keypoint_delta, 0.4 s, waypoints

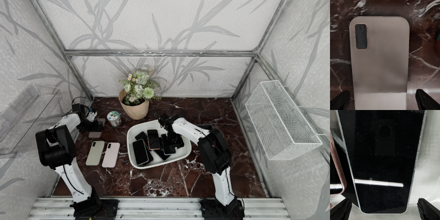R 29 806 356, -7 99 -12, 98 9 15, 87. L -460 817 491, 3 95 30, 100 -3 0, 87. Camera 847, 0 78 62, 100 0 0

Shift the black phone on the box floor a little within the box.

R499509500495500499504501499 L510460462504498505495498506
